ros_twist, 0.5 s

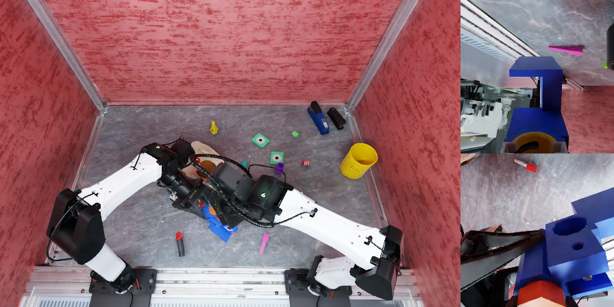R 163 7 226, 16 47 -87, -76 -50 -41, 27. L 176 39 172, -45 -65 -62, 86 -50 -10, 36. Camera -83 -38 924, 52 1 -85, 1 -100 -1

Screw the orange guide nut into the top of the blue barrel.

right_twist: {linear: {x: 0.000, y: 0.000, z: 0.000}, angular: {x: 0.00, y: 0.00, z: 0.00}}
right_gripper: {position: 0.044}
left_twist: {linear: {x: 0.000, y: -0.001, z: 0.001}, angular: {x: 0.00, y: 0.01, z: 0.00}}
left_gripper: {position: 0.000}
